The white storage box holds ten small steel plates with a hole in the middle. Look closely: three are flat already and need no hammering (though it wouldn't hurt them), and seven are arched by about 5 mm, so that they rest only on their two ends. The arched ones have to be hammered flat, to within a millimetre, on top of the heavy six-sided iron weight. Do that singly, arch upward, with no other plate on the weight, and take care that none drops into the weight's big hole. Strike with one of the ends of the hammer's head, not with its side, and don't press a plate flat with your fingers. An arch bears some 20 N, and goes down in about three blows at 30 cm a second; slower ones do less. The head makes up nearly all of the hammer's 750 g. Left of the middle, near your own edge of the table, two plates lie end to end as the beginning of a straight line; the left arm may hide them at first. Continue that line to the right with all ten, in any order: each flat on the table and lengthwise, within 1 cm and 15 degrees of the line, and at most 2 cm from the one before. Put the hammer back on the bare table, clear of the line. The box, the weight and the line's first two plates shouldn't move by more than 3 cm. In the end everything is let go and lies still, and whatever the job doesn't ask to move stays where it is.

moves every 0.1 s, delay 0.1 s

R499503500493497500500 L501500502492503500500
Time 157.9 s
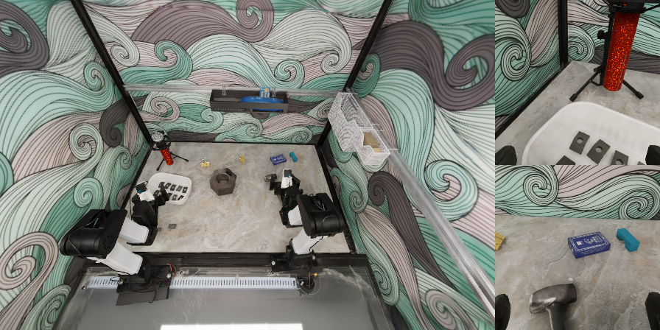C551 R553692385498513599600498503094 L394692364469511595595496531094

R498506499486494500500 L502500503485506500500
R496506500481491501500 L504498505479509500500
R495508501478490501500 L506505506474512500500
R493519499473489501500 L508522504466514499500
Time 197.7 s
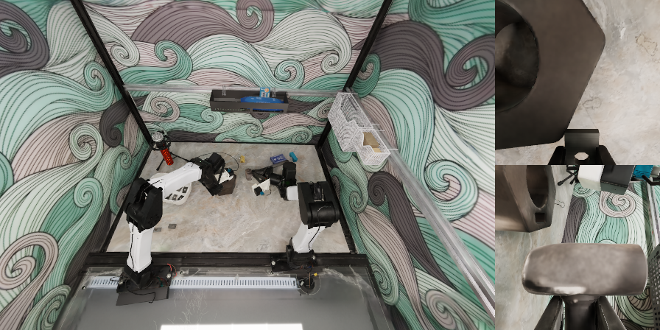C551 R514687384413519545486402514020 L468708364517598511557499418022

L472491472503518496490
L475487475505518494490
L476484476507518493490
L476485477507518493490
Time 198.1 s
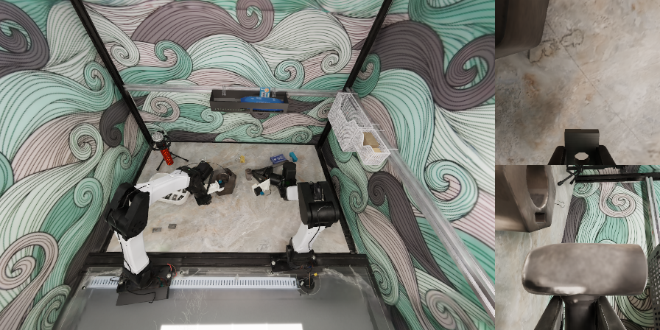C551 R514687384413519545486402514020 L456711353517598505545497411022

L476487476506518493490
L476489476505518494490
L475491474505518494490
L475491473505519494490
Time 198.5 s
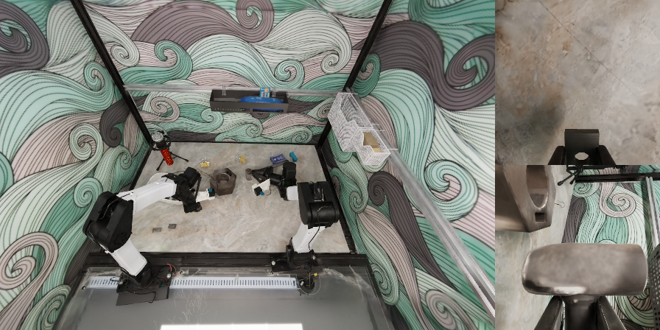C551 R514687384413519545486402514020 L446712344519598503532497405022

L475492472505519494490
L475494473505518494490
L476496472504518495490
L486495481504514495490
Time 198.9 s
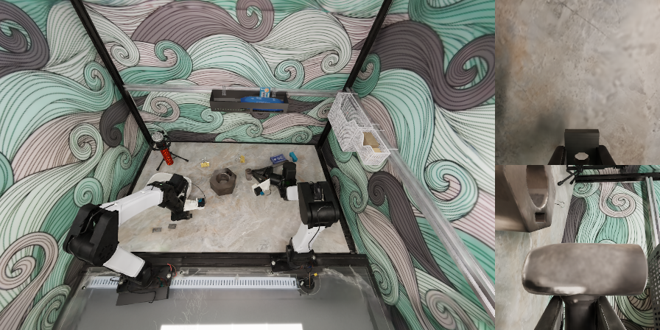C551 R514687384413519545486402514020 L435714334521598501519497402022

L490499485504515495490
L492503486503515495490
L490506485503514495490
L495501491503511495490
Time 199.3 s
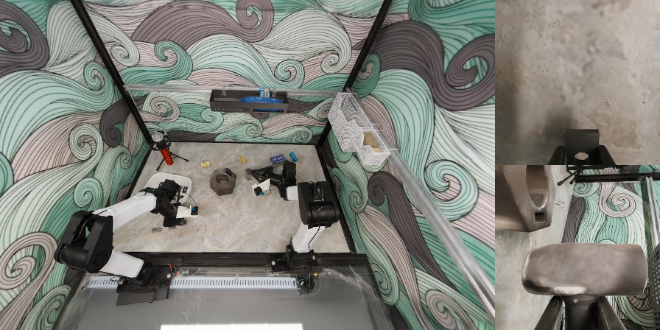C551 R514687384413519545486402514020 L430718329521598497508496400022

L500500497505508495490
L504501501505506494490
L503503499504505495490
L503503500503504495490
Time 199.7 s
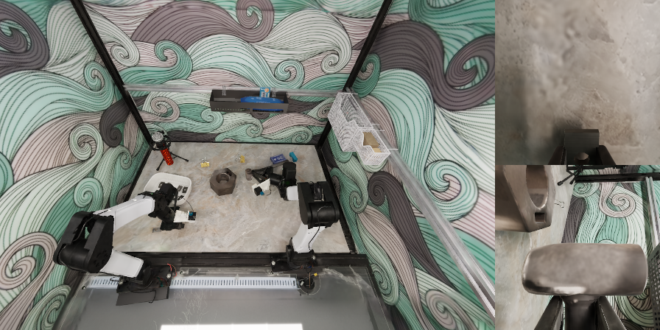C551 R514687384413519545486402514020 L429721327522598498502497400022

L503502501503503495490
L503503500502503495490
L503504499501503495490
L503504498501503496490
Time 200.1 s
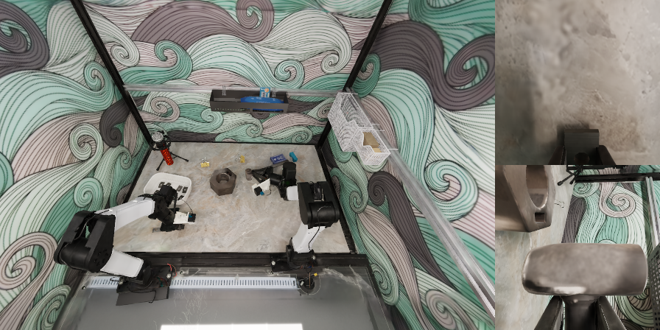C551 R514687384413519545486402514020 L428723327522598499501498400022

L504501499501502496490
L504498499501502496490
L504496500501502496490
L504496499501502496490
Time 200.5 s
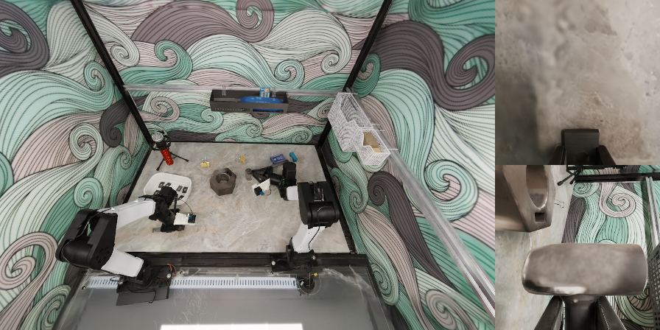C551 R514687384413519545486402514020 L428724327522598499500499400022

L504496499501501496490
L504496498501501496490
L503496499501501496490
L502496500501501497490
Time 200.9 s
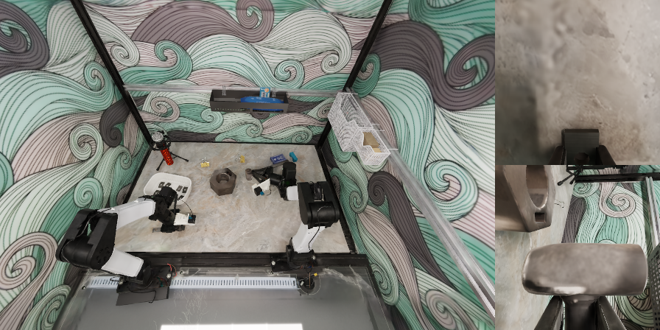C551 R514687384413519545486402514020 L429724327524597498499498400022

L502495501
L501496500
L500498500
hold
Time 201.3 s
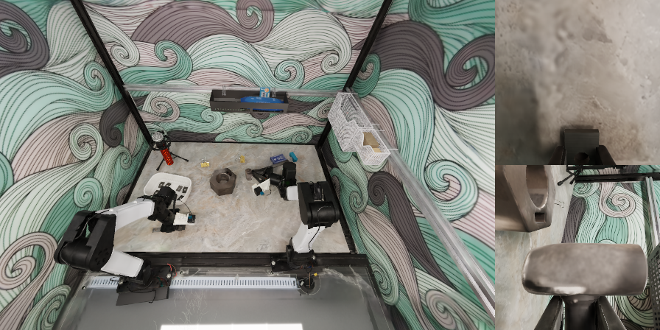C551 R514687384413519545486402514020 L429723327526597500498500400022

hold
hold
L499500499499500501514
L500500499499500501514
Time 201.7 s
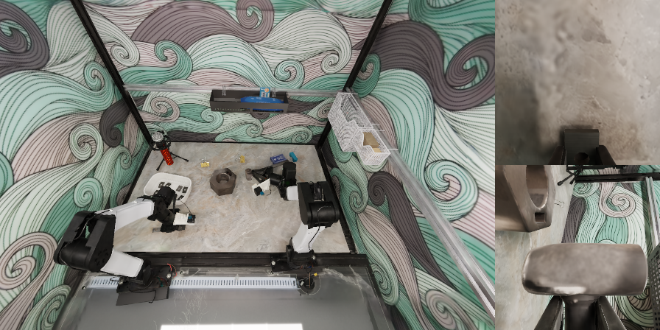C551 R514687384413519545486402514020 L429723327526597499498500400024

L500500500500500500511
hold
hold
hold
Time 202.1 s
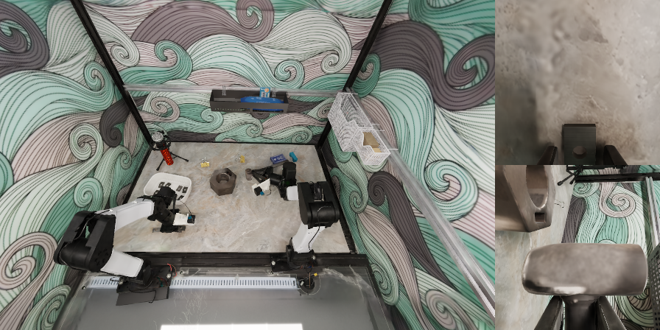C551 R514687384413519545486402514020 L429723327526597499498499400034

L498486501500500501525
L496472501500499501525
L485474502500499501514
L474484502
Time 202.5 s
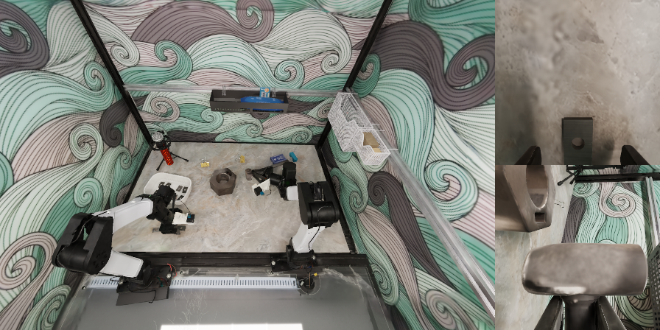C551 R514687384413519545486402514020 L428718328526597501499501400059

L469499496
L473504494498503501500
L479505495498504501500
L487505495498504501500
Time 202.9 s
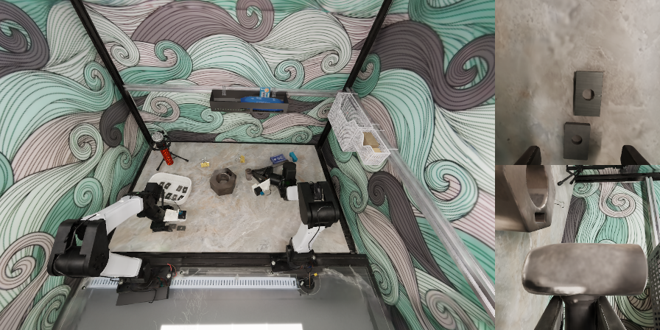C551 R514687384413519545486402514020 L419717328526597501502501400059

L494509494498504501500
L498511495498503501500
L499514495498502501500
L498513497
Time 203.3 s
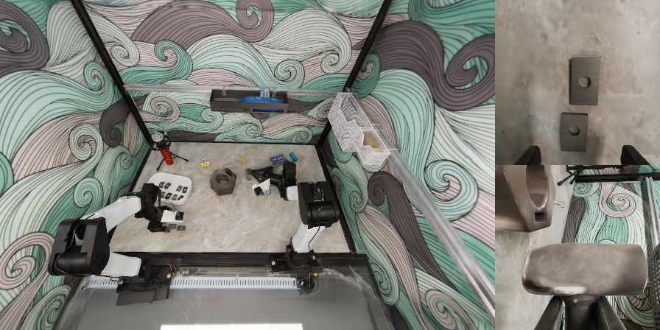C551 R514687384413519545486402514020 L418718327526597500500500400059

L498513499
L498512500
L498514499
L498512499
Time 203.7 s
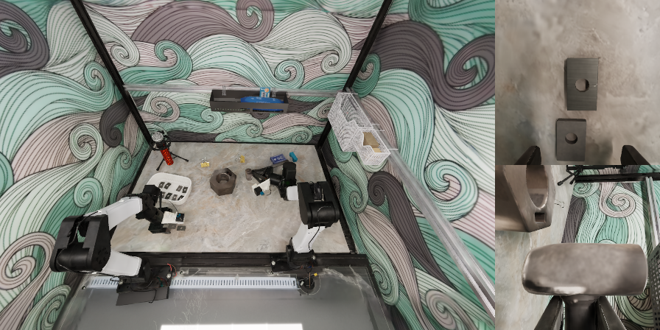C551 R514687384413519545486402514020 L418721327526597499499499400059

L498509499
L498506499
L498505499
L498505498
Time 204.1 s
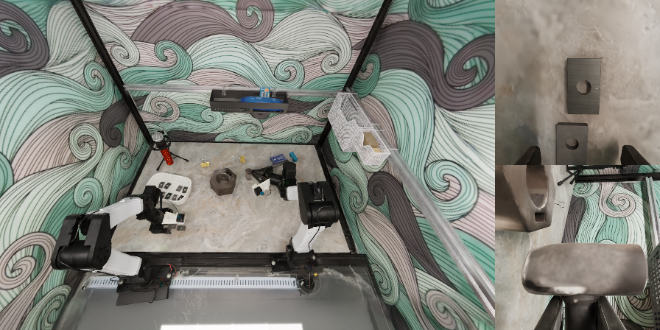C551 R514687384413519545486402514020 L418722327526597500499500400059

L498505498
L498505497
L498503498
L498502499
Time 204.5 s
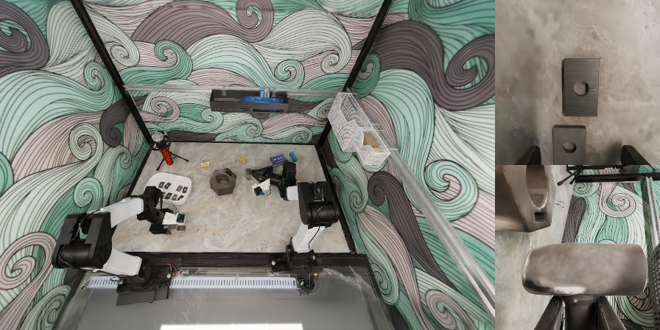C551 R514687384413519545486402514020 L418723327526597499499499400059

hold
hold
hold
hold
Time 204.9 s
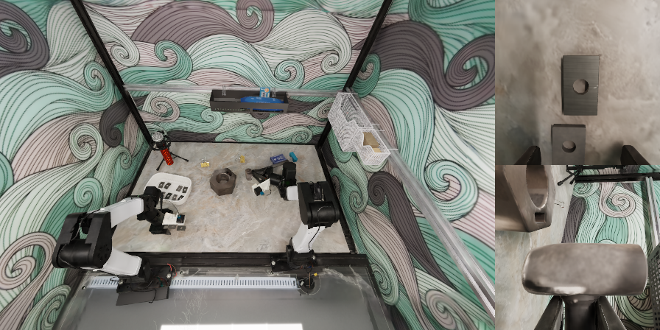C551 R514687384413519545486402514020 L417723327525597499499499400059

hold
L500502500
L500504500
L500504500500500500489
L500502501500500500489
L500500502501500500465
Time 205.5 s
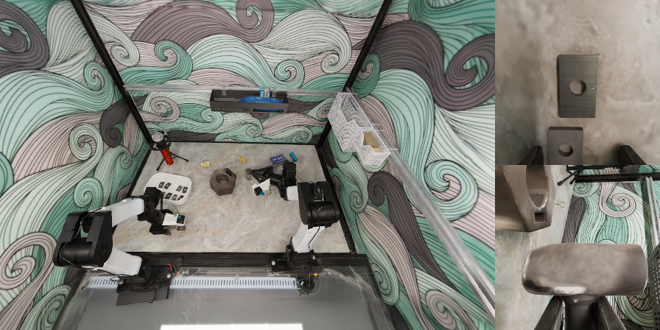C551 R514687384413519545486402514020 L417725327525597498499499400049

L500500501500500500471
L501500500500500500484
hold
hold
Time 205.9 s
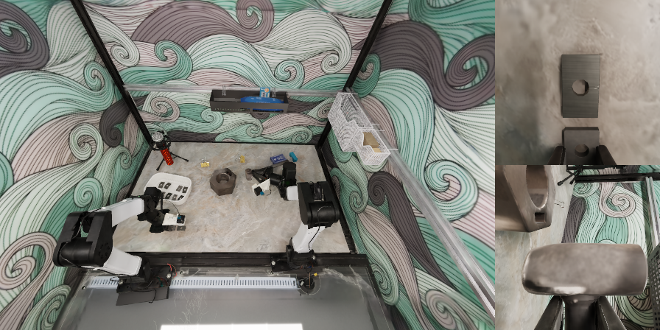C551 R514687384413519545486402514020 L417725327525597499499499400023

hold
L500500500500500500514
L500500500500500500514
L500500500500500500509
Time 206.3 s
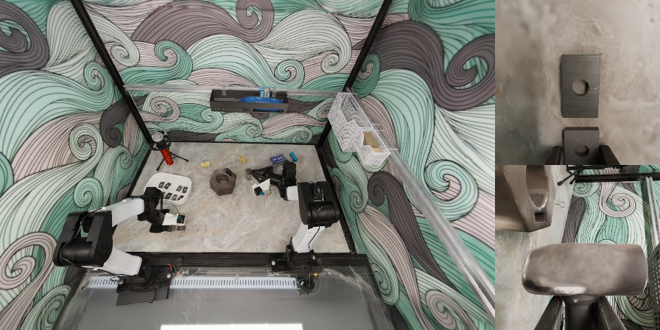C551 R514687384413519545486402514020 L417725327525597499499499400035

hold
hold
hold
L495486500500500500526
L489471501500500500526
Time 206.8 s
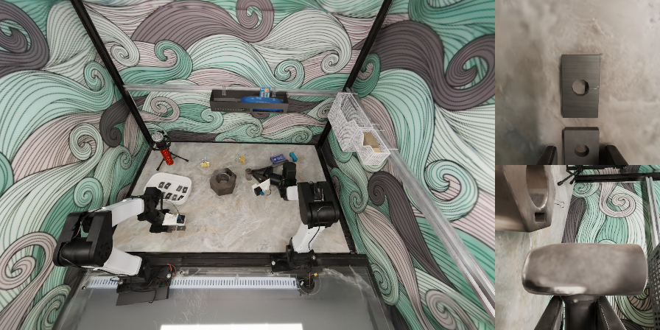C551 R514687384413519545486402514020 L417724326525597498499498400047

L475474501500500500515
L466481503
L473492498
L477497496499504500500
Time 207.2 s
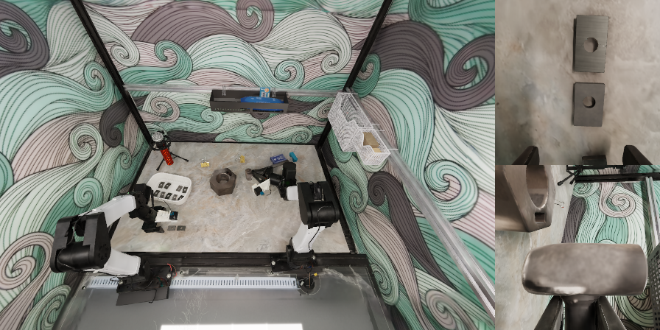C551 R514687384413519545486402514020 L408719327525597500504499400061

L479498498500505500500
L477497501500504500500
L479497502501503500500
L488501502501504500500
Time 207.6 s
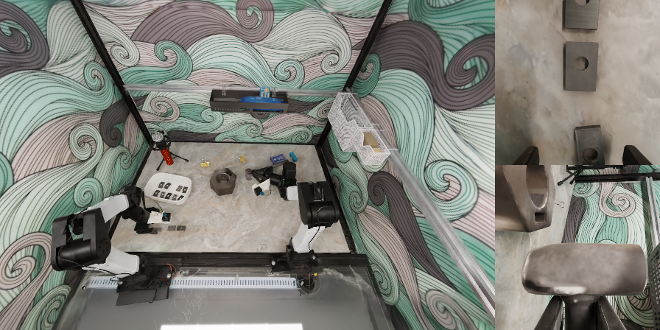C551 R514687384413519545486402514020 L402720327525597499502498400061

L495504501501503500500
L498506501
L499505501
L499507500
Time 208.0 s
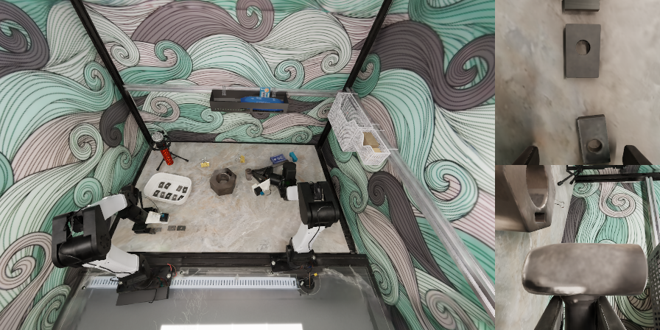C551 R514687384413519545486402514020 L401722327525597499500499400061

L499508500
L499509500
L499507500
L499504501
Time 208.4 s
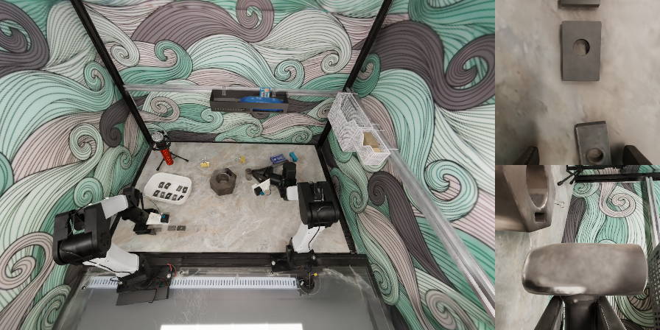C551 R514687384413519545486402514020 L401724327525597498499499400061

L499502501
hold
hold
hold
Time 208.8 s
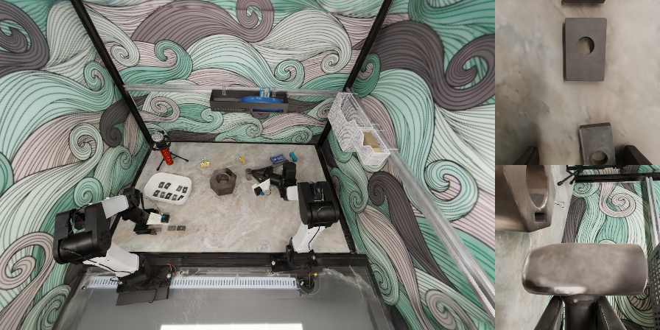C551 R514687384413519545486402514020 L400724327525597499499500400061

hold
L500500499499501499460
L499500499499501499460
L499500498499500500469
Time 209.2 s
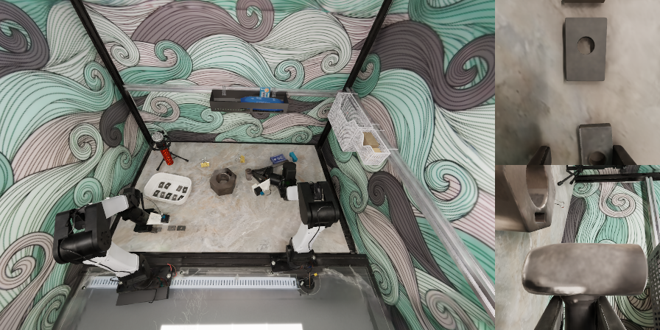C551 R514687384413519545486402514020 L400725328525597500499500400023

L500500498499500500490
L500500498498500500493
L500500498498500500493
L500500498498500500493
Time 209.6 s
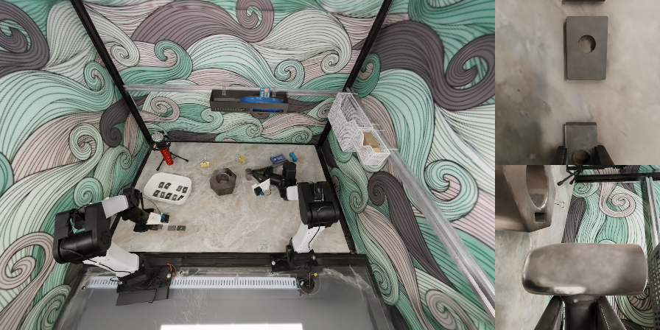C551 R514687384413519545486402514020 L400725328525597500498500400020

L508495497
L516491496
L514492496
L511493499
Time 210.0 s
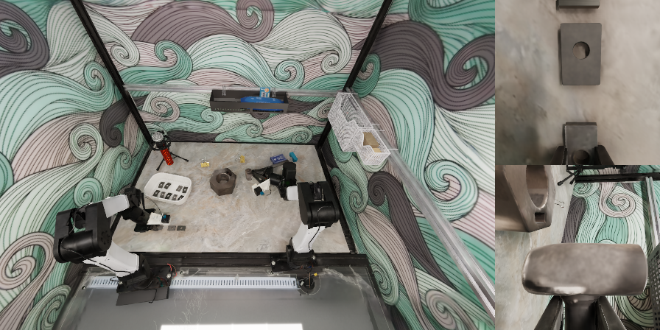C551 R514687384413519545486402514020 L403724326525597496497497400020

L505498501
L503501503503498499490
L503501504503499499490
L502499506504499499490
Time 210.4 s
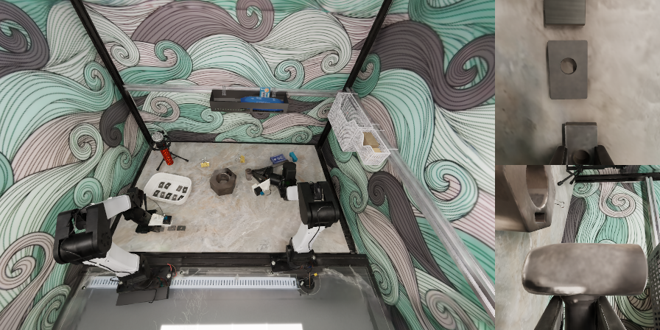C551 R514687384413519545486402514020 L403724325525597495498495400020

L502498508504499500490
L502498508504499500490
L502498508504499500490
L502498508504499500490
L502498507504499499490
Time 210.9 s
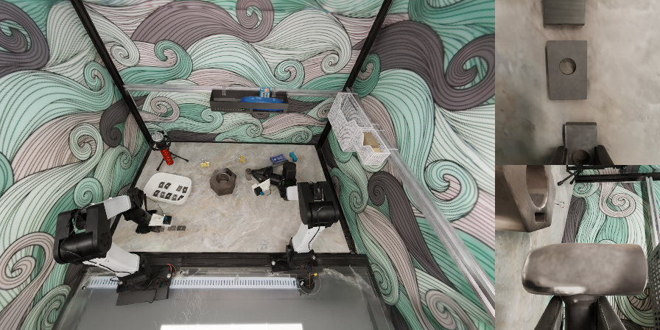C551 R514687384413519545486402514020 L403724325525597495498495400020

L502498507504500499490
L502498506504500499490
L502498503
L502498501
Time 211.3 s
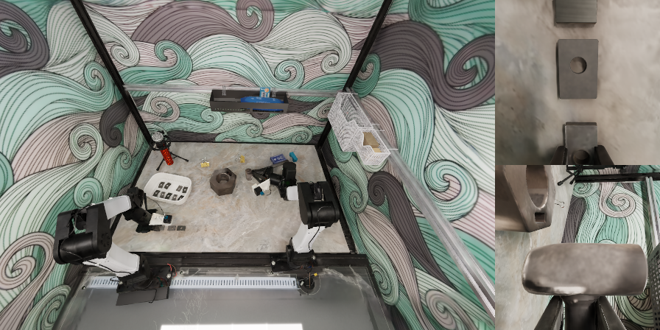C551 R514687384413519545486402514020 L403724327525597498499499400020

L502499499
L501500499
L501500499
hold
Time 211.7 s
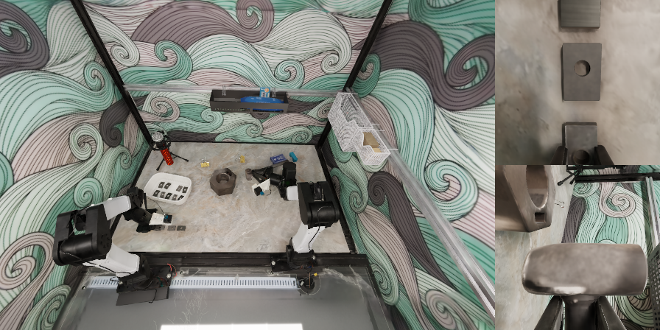C551 R514687384413519545486402514020 L404724327526597499499500400020

hold
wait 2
L500500498499500500516
L500500498499500500516
L500500499499500500512
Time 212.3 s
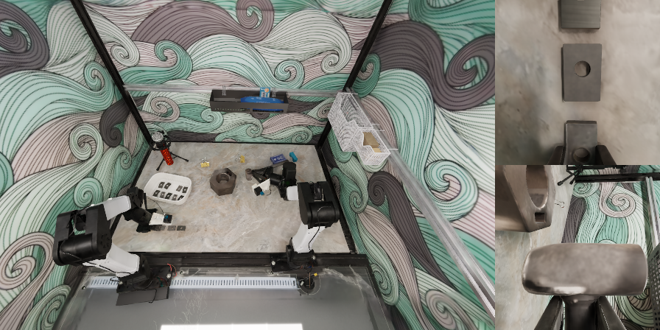C551 R514687384413519545486402514020 L404724327526597499499500400034

hold
hold
hold
L500479500500498500500
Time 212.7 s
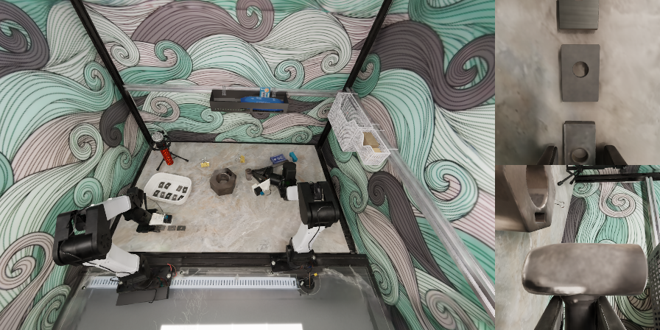C551 R514687384413519545486402514020 L404724327526597499499499400034

L499458501500495501500
L498443506501487501500
L498439509500480500500
L499455513497475499495
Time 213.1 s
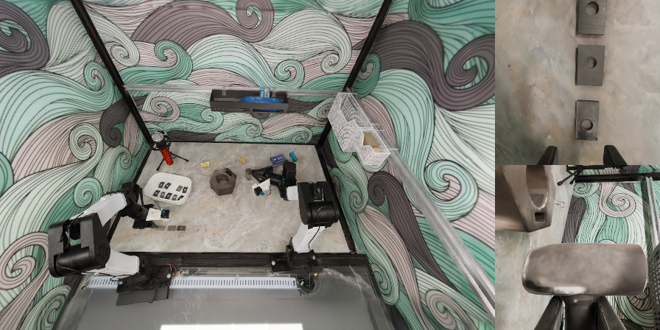C551 R514687384413519545486402514020 L403709330524597505507504400034

L499469518495472498495
L497484530496472498500
L495493539497473498500
L494499545498474498500
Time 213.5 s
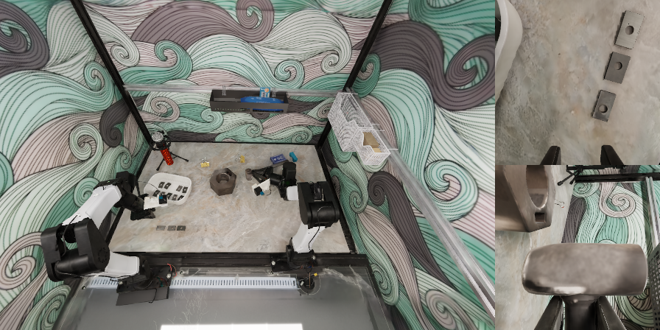C551 R514687384413519545486402514020 L402702337524597507532499405031

L492500549500475499500
L491499553502475500500
L490498556503475501500
L490499556504475501500
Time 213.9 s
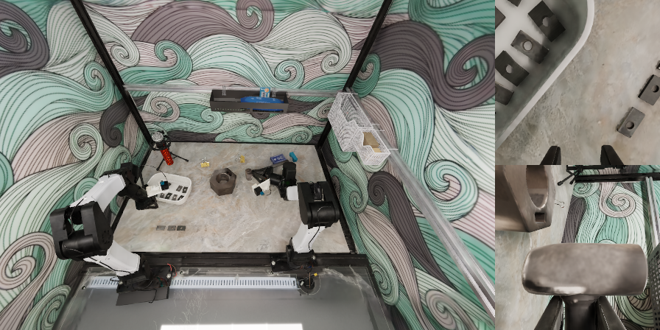C551 R514687384413519545486402514020 L401702350523597510553496415031

L489499556504475502500
L488500555503475502500
L487500556503475503500
L486505555503475503500
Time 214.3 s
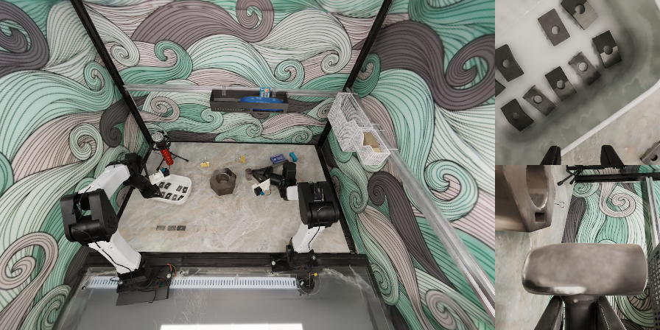C551 R514687384413519545486402514020 L399702365522596515570496429031

L486509553502474504500
L487518544502475504500
L488523536503477504500
L489523528503480504500
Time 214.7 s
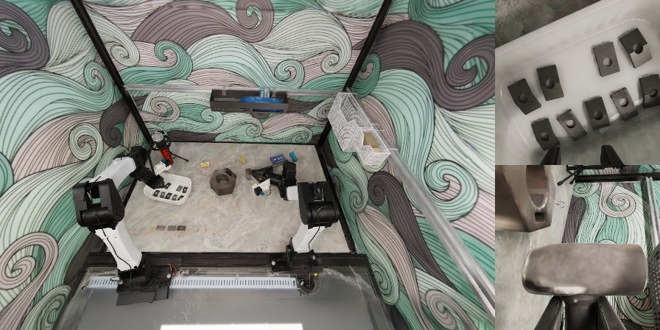C551 R514687384413519545486402514020 L398707376517597518584495446031

L490516523504485504500
L491517518504489504500
L492517515503492504500
L492519513503494504500
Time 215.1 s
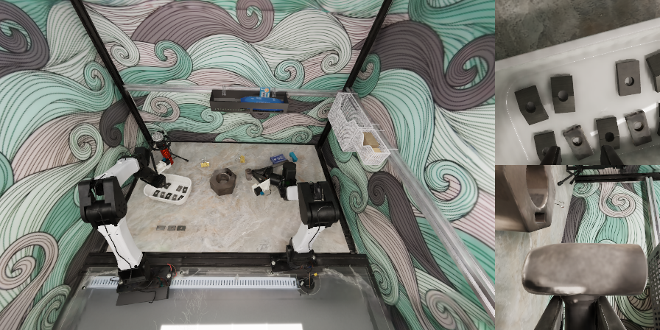C551 R514687384413519545486402514020 L397710379515597521590496456031

L492519512502495503500
L493518510502495503500
L493516511502496504500
L493516510502496504500
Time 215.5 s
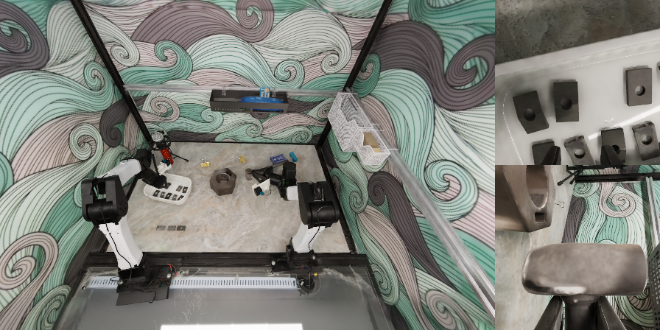C551 R514687384413519545486402514020 L397714380514597521591495460031

L493516510502496504500
L493514509502497504500
L494511508502498504500
L494509508502498504500
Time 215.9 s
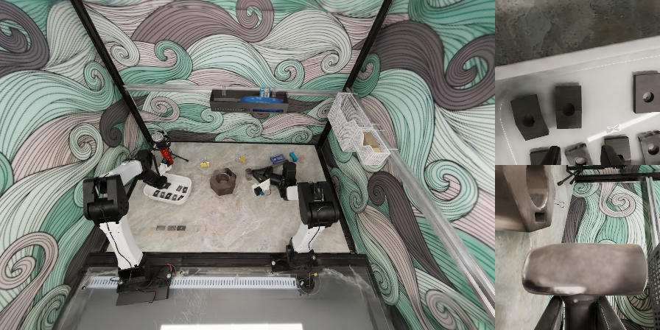C551 R514687384413519545486402514020 L397716381513597521592496461031

L494508508502499503500
L494508507502499503500
L494508507502499503500
L494507506502499503500
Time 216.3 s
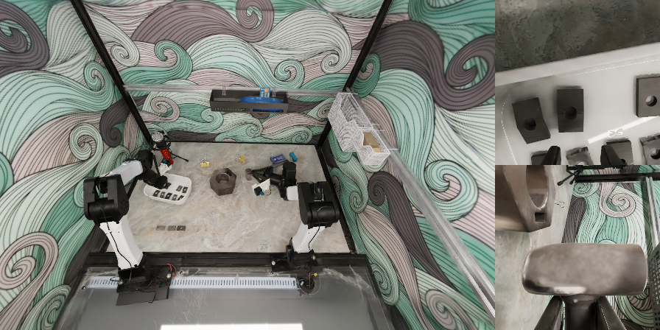C551 R514687384413519545486402514020 L396717382512597522592497462031

L496504504
L497501502
hold
hold
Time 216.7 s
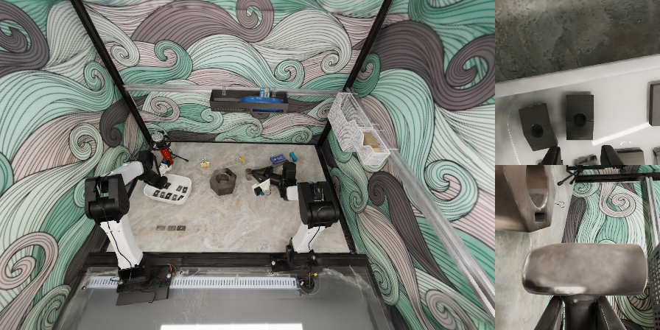C551 R514687384413519545486402514020 L395718383510597523593500462031

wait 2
L503503505
L505506509
L506508512
L505505514
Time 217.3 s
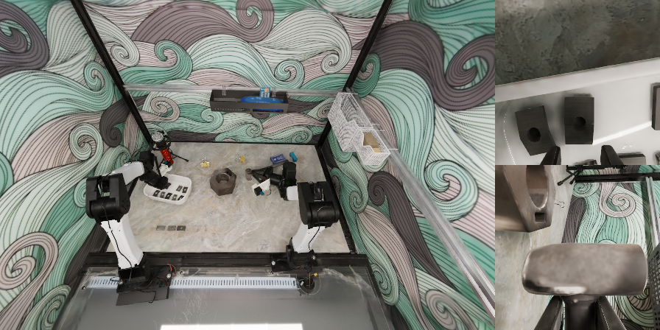C551 R514687384413519545486402514020 L396721383510597521593498463031

L502501513
L500500511
L500500509
L500502508
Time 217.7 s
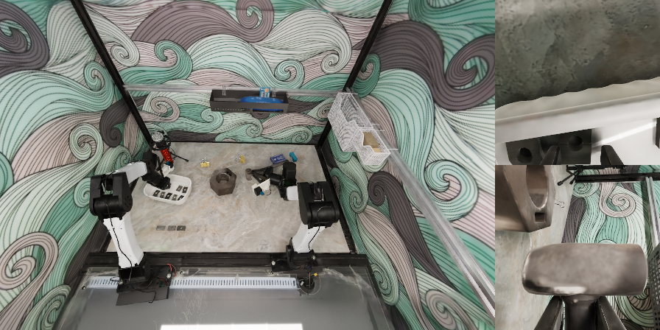C551 R514687384413519545486402514020 L397723384510597522593499463031

L500504506
L501505505
L501505504
L501504502
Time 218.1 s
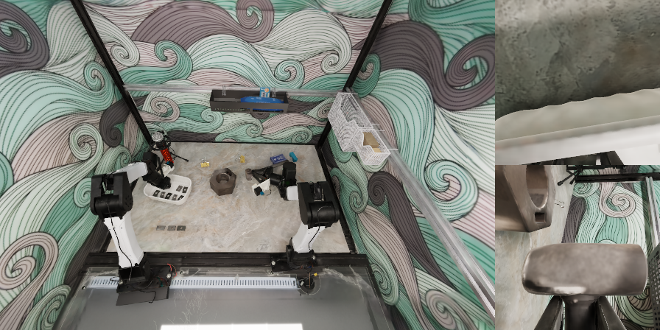C551 R514687384413519545486402514020 L397724386510597523593499463031

L501503501
L501503500
L501502500
L501502500
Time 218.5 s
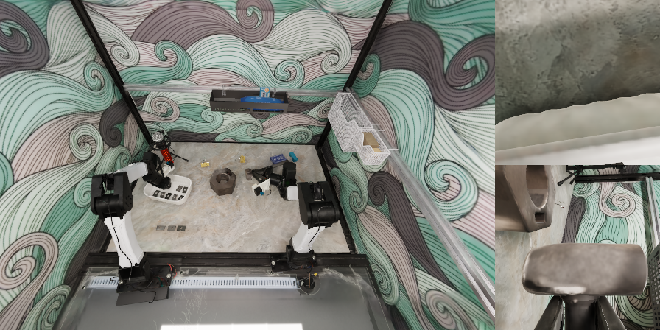C551 R514687384413519545486402514020 L397724386510597524593500463031

L501502500
L501502500
L501502500
L501502500
L501502500
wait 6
L501501500499500500482
L501501500499500500483
L502501499499500499490
L501502498499500499491
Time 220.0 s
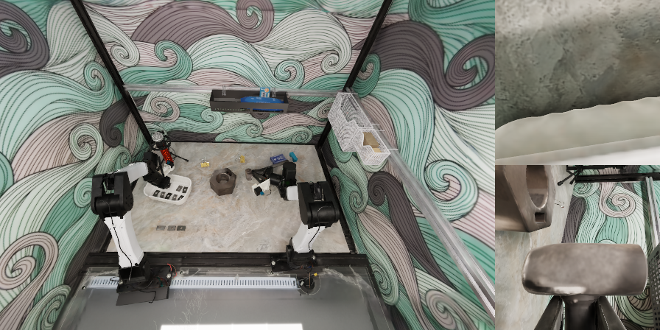C551 R514687384413519545486402514020 L397724387509597524593500463022

L501502498499500499492
L501502497499500499492
L502488491
L503475485
L504463479
L504450475
L503433481503502500490
